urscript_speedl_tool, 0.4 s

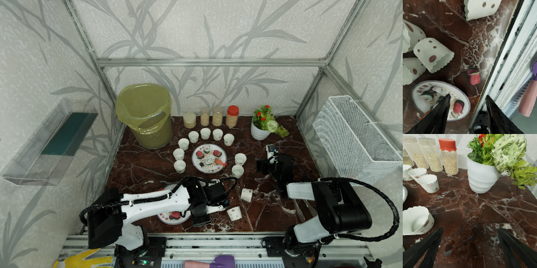R 328 805 497, -7 46 88, 99 -9 13, 94. L -7 788 219, 5 100 5, 21 4 -98, 57. Camera 875, 0 77 63, 100 0 0

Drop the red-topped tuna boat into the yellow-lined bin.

speedl(in_tool([0.000, 0.000, 0.000, 0.00, 0.00, 0.00]), a=5) # right
rq_move(0) # right
speedl(in_tool([-0.004, 0.007, 0.012, -0.03, -0.05, 0.02]), a=5) # left
rq_move(103) # left
